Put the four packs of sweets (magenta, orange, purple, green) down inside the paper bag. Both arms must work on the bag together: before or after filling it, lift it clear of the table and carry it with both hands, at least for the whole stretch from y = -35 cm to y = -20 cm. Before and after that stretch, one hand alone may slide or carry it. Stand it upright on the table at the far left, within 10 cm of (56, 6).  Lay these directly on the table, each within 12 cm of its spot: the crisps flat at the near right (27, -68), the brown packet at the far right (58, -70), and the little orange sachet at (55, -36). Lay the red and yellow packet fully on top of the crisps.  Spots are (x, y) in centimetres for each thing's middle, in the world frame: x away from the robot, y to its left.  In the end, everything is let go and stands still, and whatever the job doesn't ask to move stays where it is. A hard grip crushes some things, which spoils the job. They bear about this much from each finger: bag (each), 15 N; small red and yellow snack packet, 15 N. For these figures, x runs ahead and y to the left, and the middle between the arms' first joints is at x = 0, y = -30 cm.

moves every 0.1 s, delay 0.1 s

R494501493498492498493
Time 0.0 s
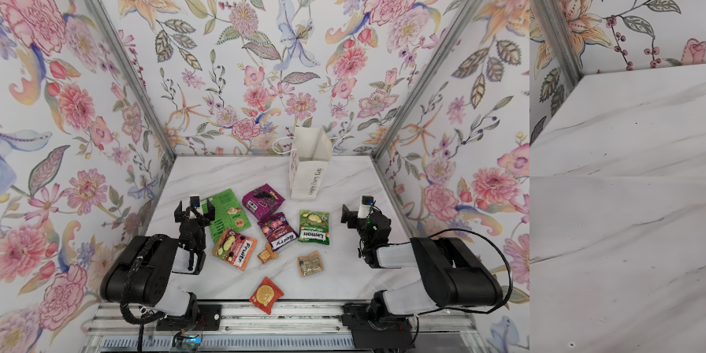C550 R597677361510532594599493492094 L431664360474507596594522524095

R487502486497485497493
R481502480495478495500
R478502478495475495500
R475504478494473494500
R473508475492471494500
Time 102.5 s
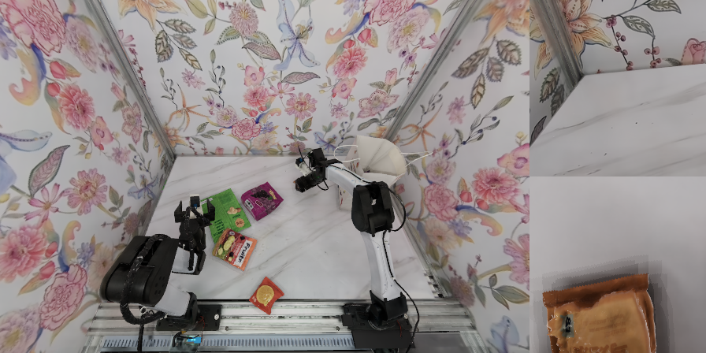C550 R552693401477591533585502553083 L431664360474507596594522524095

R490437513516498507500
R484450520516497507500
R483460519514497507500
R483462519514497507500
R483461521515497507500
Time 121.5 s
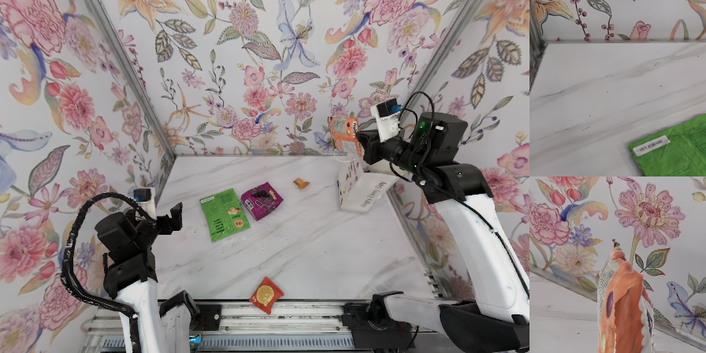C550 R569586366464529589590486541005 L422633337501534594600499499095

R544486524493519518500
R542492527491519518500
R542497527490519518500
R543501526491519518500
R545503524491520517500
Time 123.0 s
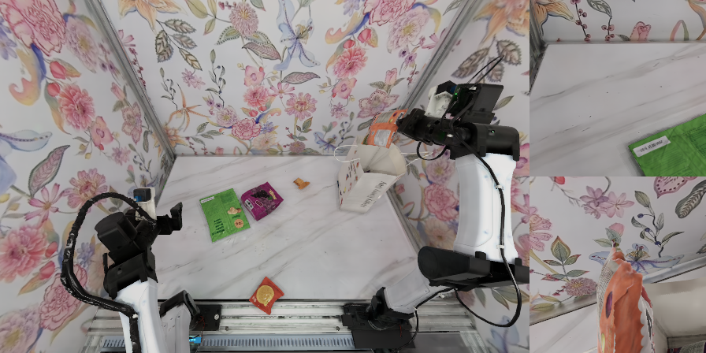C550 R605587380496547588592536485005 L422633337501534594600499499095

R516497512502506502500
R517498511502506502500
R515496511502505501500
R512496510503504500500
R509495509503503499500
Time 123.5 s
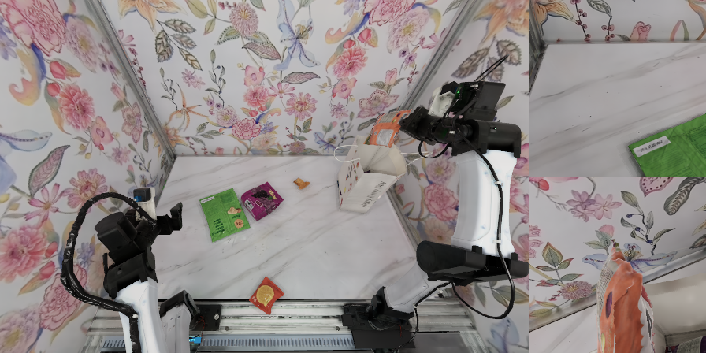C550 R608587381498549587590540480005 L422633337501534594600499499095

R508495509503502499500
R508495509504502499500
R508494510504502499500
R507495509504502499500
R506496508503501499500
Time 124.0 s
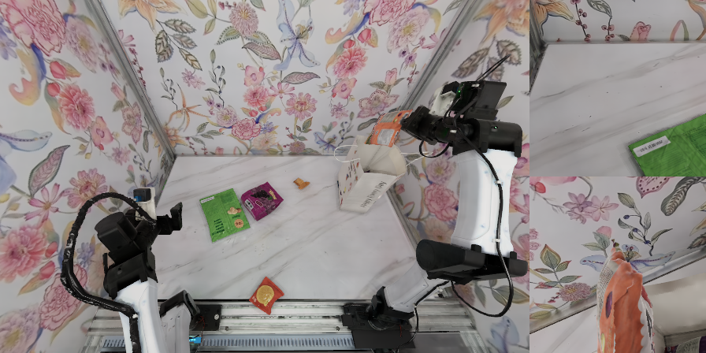C550 R609587381499549587589540479005 L422633337501534594600499499095

R504495506503500499500
R502495503
R500495501
R499496499
R499497499
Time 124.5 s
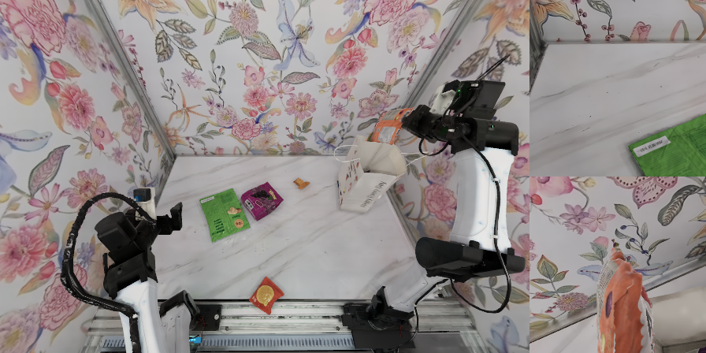C550 R611587383500547588589540478005 L422633337501534594600499499095

R499498498
R499499498
hold
R499501499
R499501499
R499501499
R499501499
R499501499
R499501499
hold
R499517499494498499500
R500532499489495499500
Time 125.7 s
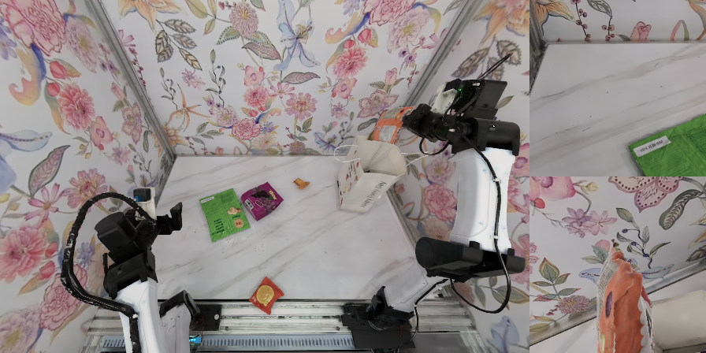C550 R611586383500546589589540479005 L422633337501534594600499499095

R501543500485494499500
R501554502481493501500
R501561505480493503500
R500565506479492504500
R499551503484494504500
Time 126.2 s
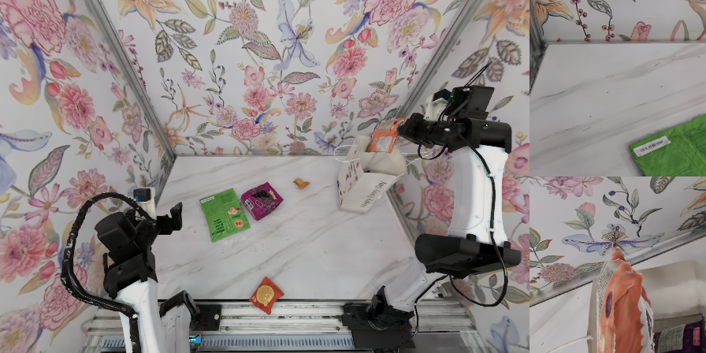C550 R612598384496558581591536479005 L422633337501534594600499499095

R499548504485495505500
R498547506486496506500
R499554509484496506500
R499547507486497506500
R498550507485498506500
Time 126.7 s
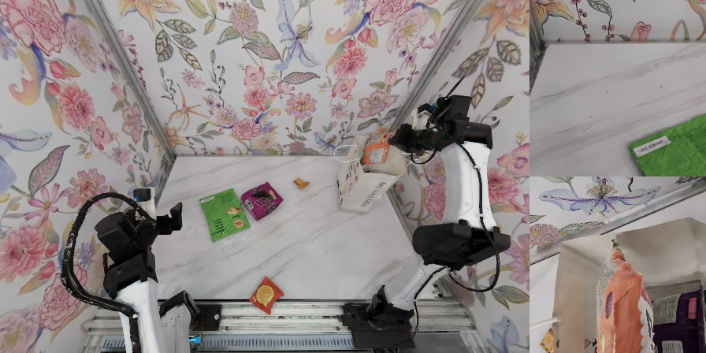C550 R612613387490569572590537478005 L422633337501534594600499499095

R498549506486499506500
R498550507486499506500
R498543505488499506500
R497540504489500506500
R496536502489501505500
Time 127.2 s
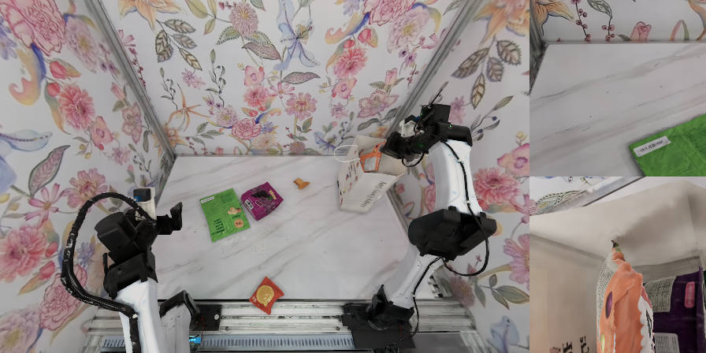C550 R613626390486577563589537474005 L422633337501534594600499499095

R496533502490501505500
R497532503490501505500
R497529502491502505500
R496525500492502504500
R495521499493502504500
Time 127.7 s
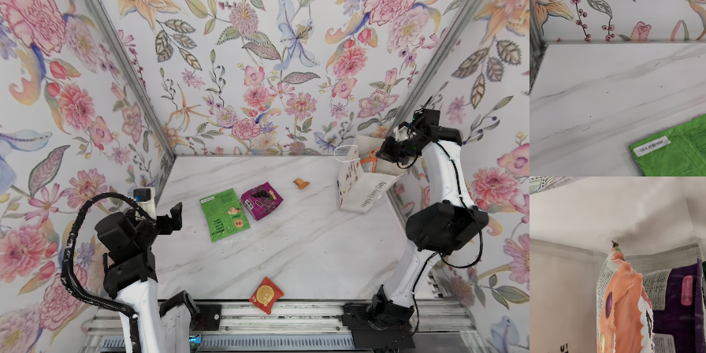C550 R613634392485580558588537471005 L422633337501534594600499499095

R496521499493502504500
R497523500492502504500
R497526500492502504500
R496523500492501503500
R496517498494501503500
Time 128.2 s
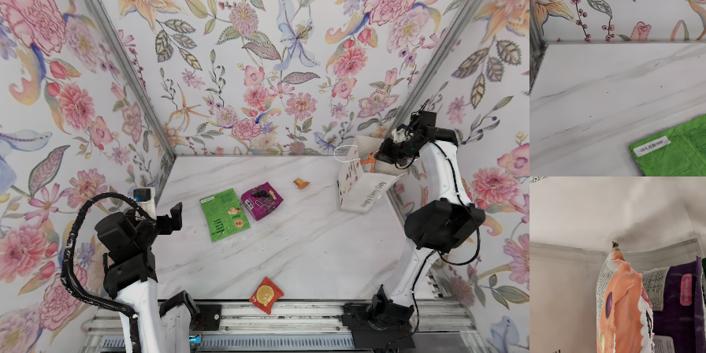C550 R614637393484582556587538469005 L422633337501534594600499499095

R496514497494501503500
R497512496495501503500
R496512497495501502500
R496512497495501502500
R497512496495501502500
R497511497496501502500
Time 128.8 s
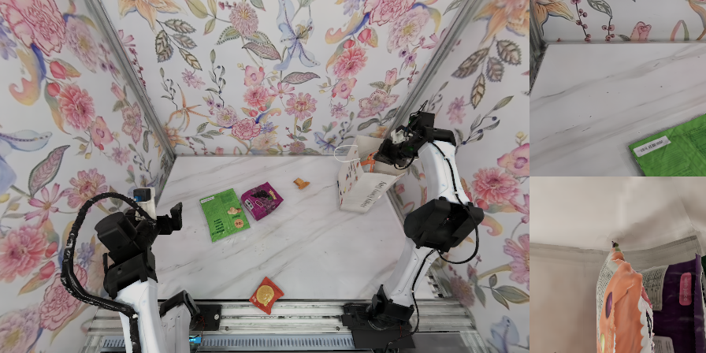C550 R614639393484582554587538468005 L422633337501534594600499499095

R497508497497500501500
R497505498
R498503499
hold
hold
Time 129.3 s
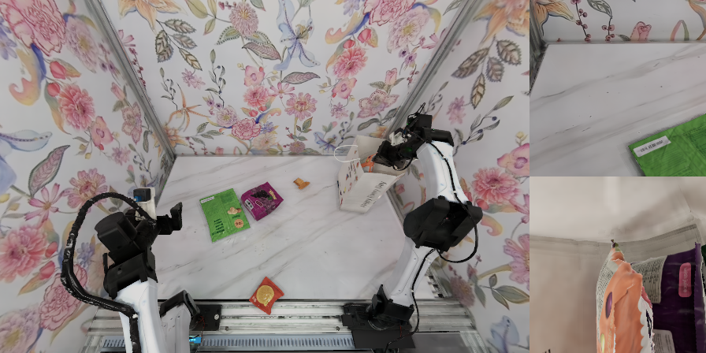C550 R613640392483584552586538466005 L422633337501534594600499499095

hold
R500500500500500500521
R500500500500500500521
R500500500500500500513
hold
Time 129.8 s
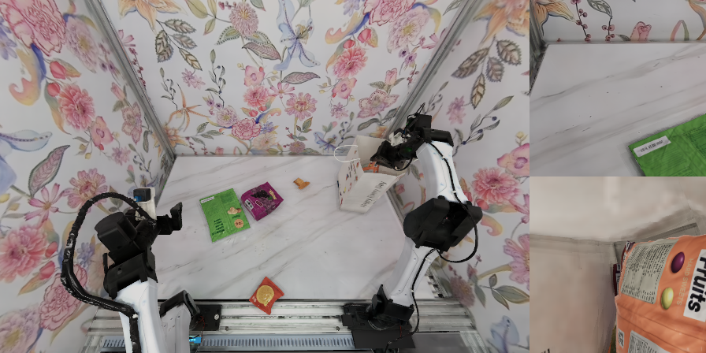C550 R613641392483584552586538466025 L422633337501534594600499499095

hold
hold
R501481493504499499500
R501462487508498498500
R500443482513497496500
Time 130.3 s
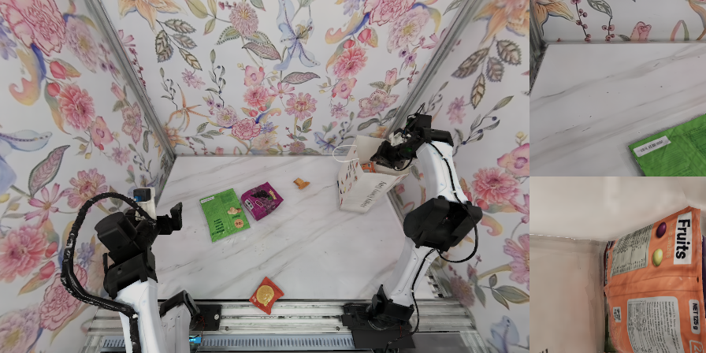C550 R613641392483584552586538466025 L422633337501534594600499499095

R498424478519496493500
R497431482518497494500
R497430480518498492500
R497435479517499490500
R493442473514498484500
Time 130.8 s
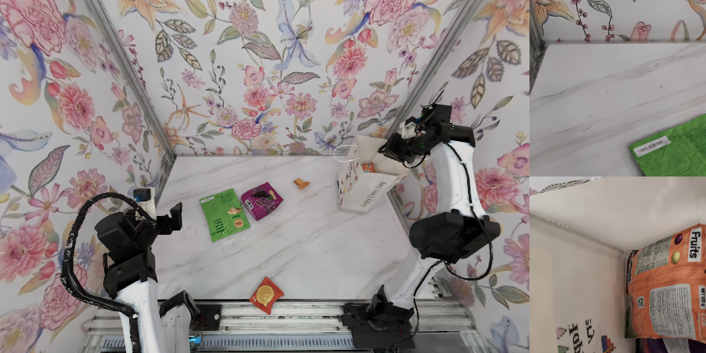C550 R611624387485577562588539473025 L422633337501534594600499499095

R489443465512498479500
R485451462509498476500
R489464464505499477500
R496478469502501480500
R504489479500503485500
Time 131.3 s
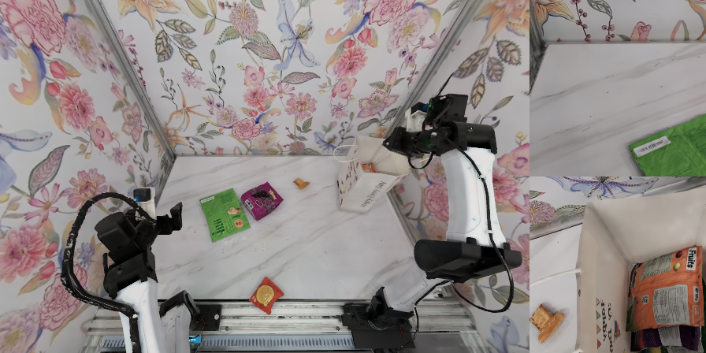C550 R604606376497570572596522482025 L422633337501534594600499499095

R504492481499503487500
R503489482500502488500
R501485481501501489500
R501483480502501490500
R503482481503501491500
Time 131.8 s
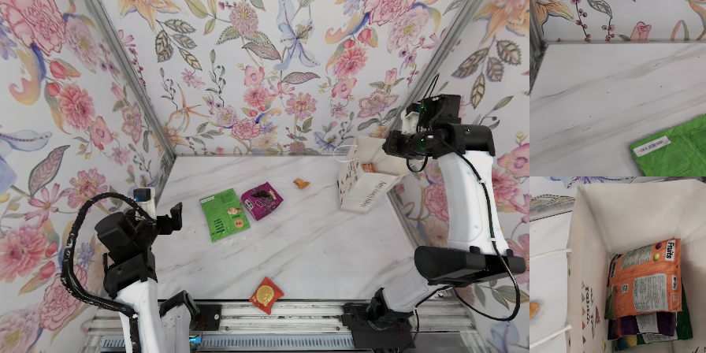C550 R602605372506572570598510481025 L422633337501534594600499499095

R503483482503501491500
R502483483503501491500
R501485483502501492500
R503487486502501493500
R505488488502502495500
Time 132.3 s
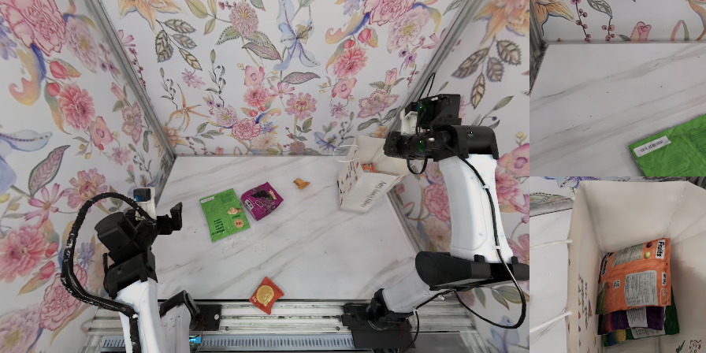C550 R600603369511571570598503482025 L422633337501534594600499499095

R506488489503502496500
R505487490503501496500
R504487490503501497500
R504488491503501497500
R503488492503500497500
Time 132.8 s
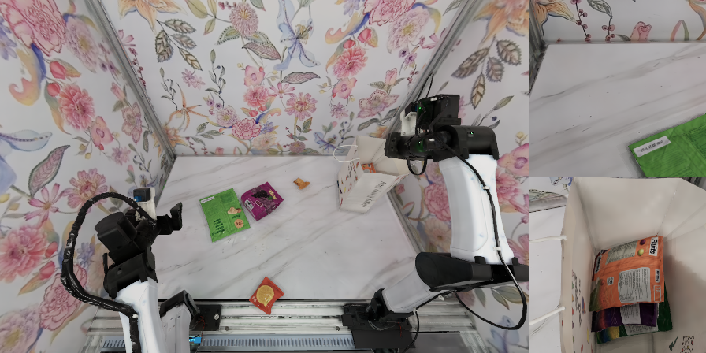C550 R601602368513571569598501481025 L422633337501534594600499499095

R502490494503500498500
R501495498
hold
R500501502
R500502502
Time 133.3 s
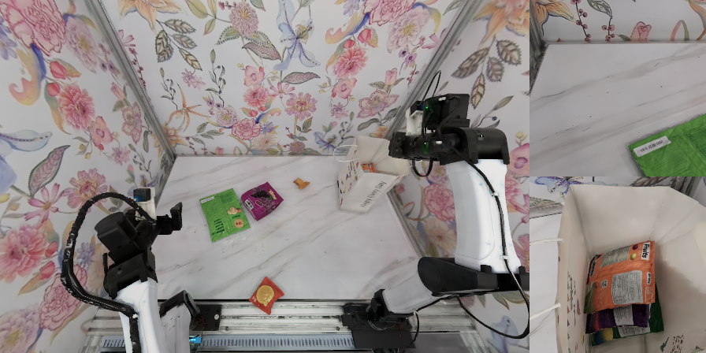C550 R602599366515568571598499480025 L422633337501534594600499499095

R500502503
R500501502
R500502502
R500502502
R500502502
R500501502
R500501502
R488506510500497504508
R475512517500494508508
R464517524499491511505
R471515521499493510500
R470514520499493511500
R467514518499493512500
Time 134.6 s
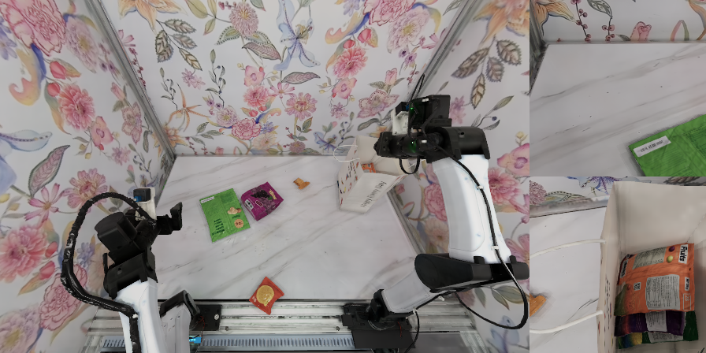C550 R595603371506570572599504488033 L422633337501534594600499499095

R459515520499491514500
R467513517499493511500
R467514516498493512508
R464515515498492513508
R457516515497491514505
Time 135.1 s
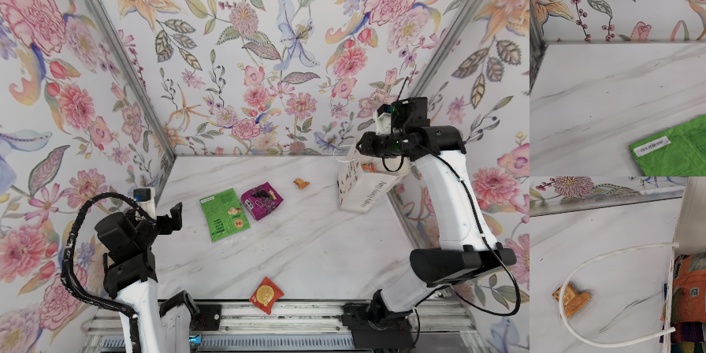C550 R582608377490570570599516497038 L422633337501534594600499499095

R465514512497493512500
R464515511496493512500
R463515510496492513500
R456517510496491514500
R465515508496493511500
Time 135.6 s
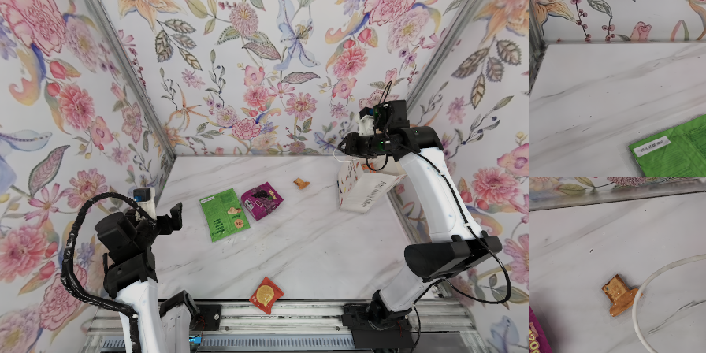C550 R571613380476570567596527506041 L422633337501534594600499499095

R464516506495492512511
R462516504495492512511
R455519503494490513506
R464516502494492511500
R465519501493491510500
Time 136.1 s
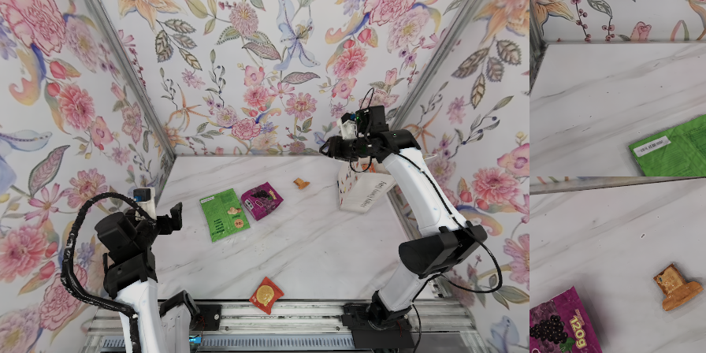C550 R555620382459570559591540515051 L422633337501534594600499499095

R466522499493491510500
R460527497492489511500
R467522497493491509500
R470525497492490508500
R471526495492489507500
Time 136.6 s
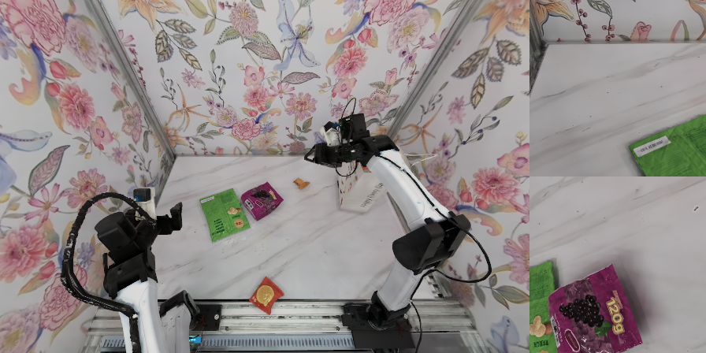C550 R544627381448570550585548521051 L422633337501534594600499499095

R467533492491486507500
R473528492492489506500
R476531491493488505500
R478532489493487504500
R476537488493484504500
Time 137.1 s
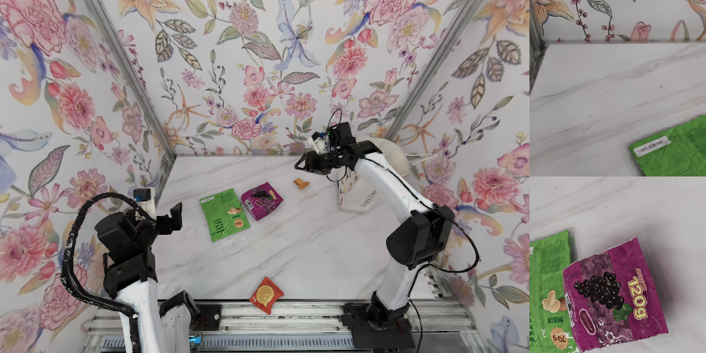C550 R536638379439570536579556526051 L422633337501534594600499499095

R480531490494487503500
R482534487493486504500
R485534484493486504500
R484539482493484505500
R486532485493487504500
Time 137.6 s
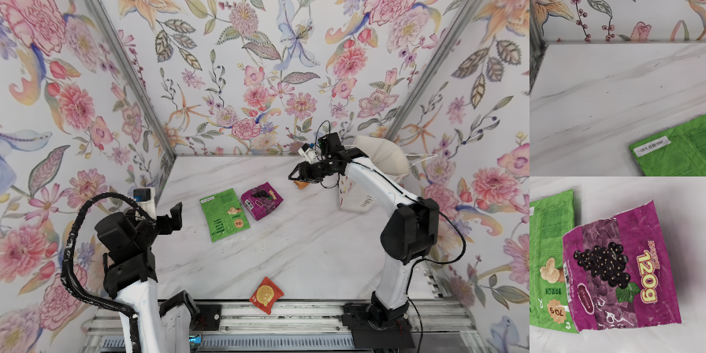C550 R530651376433571522573559533051 L422633337501534594600499499095

R485534489493488506500
R484535492494488509500
R483542492493487511500
R482540506494491514500
R483532520495496517500
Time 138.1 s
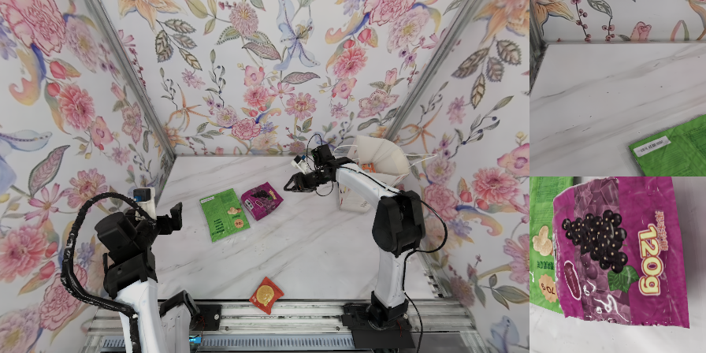C550 R526666373427568508565566537051 L422633337501534594600499499095

R484521528498500519500
R487510536499503520500
R492501543500505521500
R495497545500506521500
R492501534500505518500
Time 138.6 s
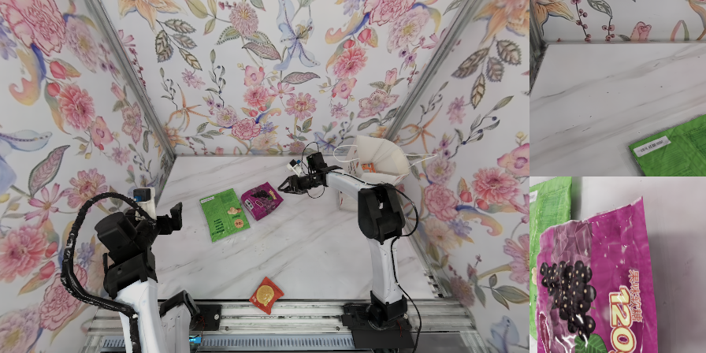C550 R521677384416554508553577535051 L422633337501534594600499499095

R489505520499503515500
R487508510499501512500
R491509503498500509500
R494513499497499506500
R495514496496498504500
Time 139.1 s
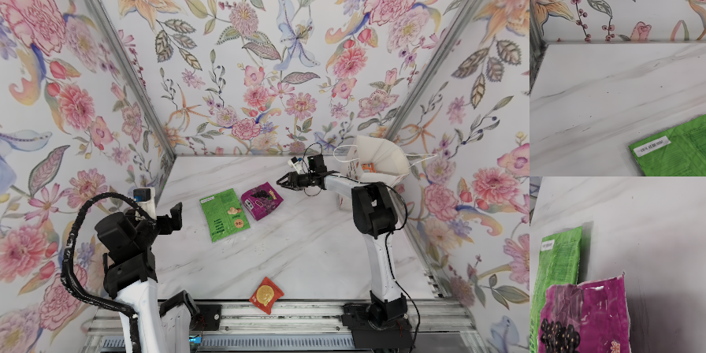C550 R519679392411542515545582535051 L422633337501534594600499499095

R495515495496498503500
R496514494496498502500
R495516493495498502500
R495516493495498502500
R495518493495498502500
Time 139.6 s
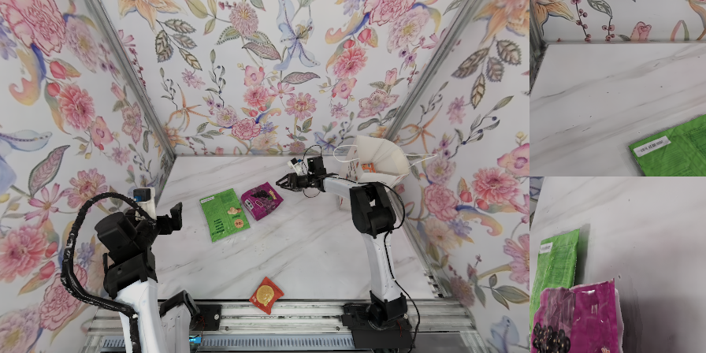C550 R518681393410540516543583536051 L422633337501534594600499499095

R496519492495498501500
R496516493495498501500
R497513493495498501500
R497510494496498502500
R497510494496498502500
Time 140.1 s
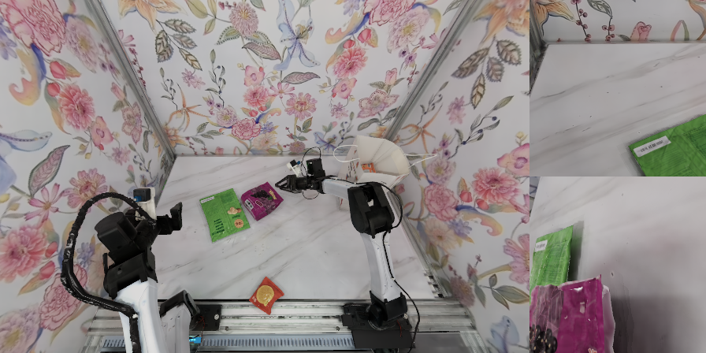C550 R518683392410540516543583535051 L422633337501534594600499499095

R497510494495498501500
R498510494495498501500
R498509494495498501500
R498505495497498501500
R499501497
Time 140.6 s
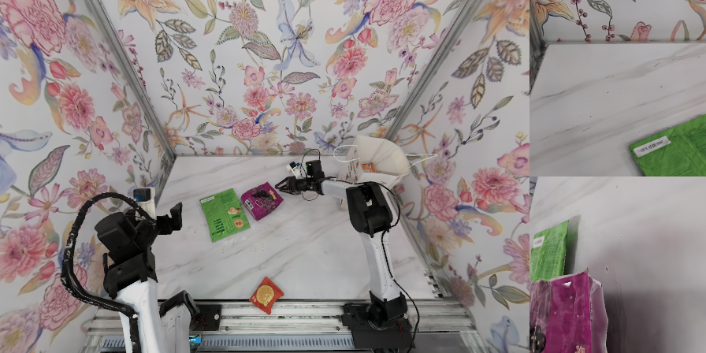C550 R517686391409540514542584534051 L422633337501534594600499499095

R499499498
hold
hold
hold
hold
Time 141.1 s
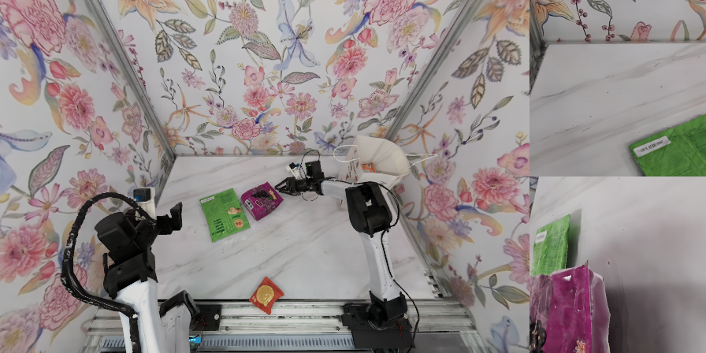C550 R517686390409539512541585533051 L422633337501534594600499499095

R500498501
R500498502
R500498502
R500498502
R499496501
R497494499
R493494495
R489495491
R486495489
R486494488
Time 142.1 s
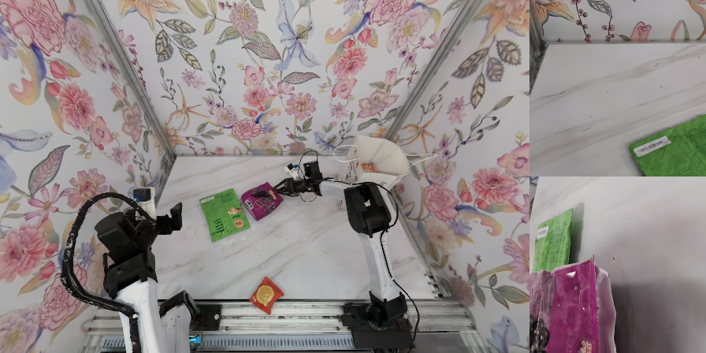C550 R515686389409539511541585533051 L422633337501534594600499499095

R487489491503503500500
R488485493504504500500
R488483494505504500500
R488483494505503500500
R491477497503503503500
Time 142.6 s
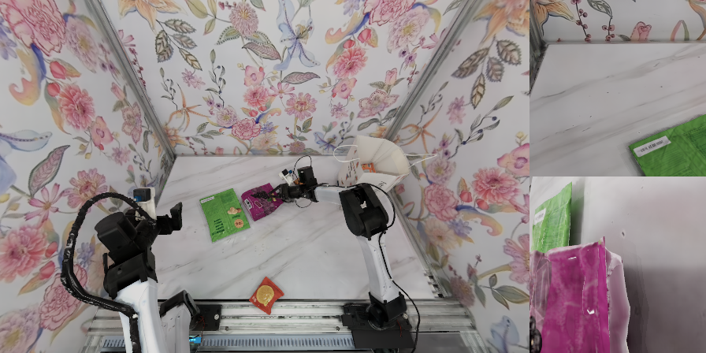C550 R508689382409540508541586530051 L422633337501534594600499499095

R495470499501503505500
R498464502499504507500
R499459502499503509500
R499463502500502508500
R500470501502501506500
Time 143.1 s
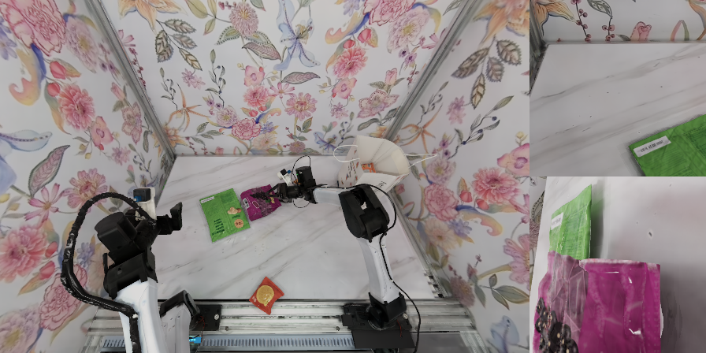C550 R506685381408537509538589525051 L422633337501534594600499499095

R501477501503501504500
R502480501503501503500
R502480501504501502500
R502480501504501502500
R502482502504501502500
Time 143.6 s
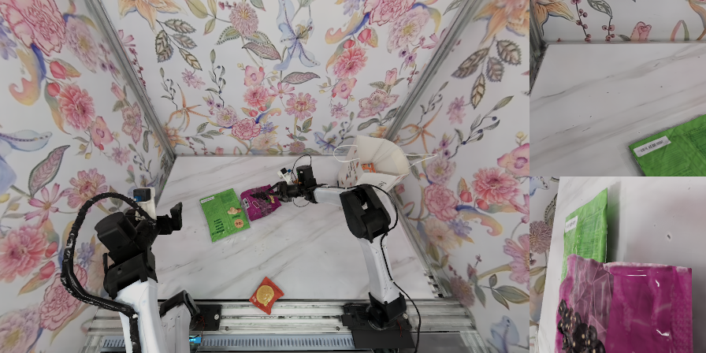C550 R505683381407535509536590524051 L422633337501534594600499499095

R501486502504501502500
R501493502
R500498501
hold
hold
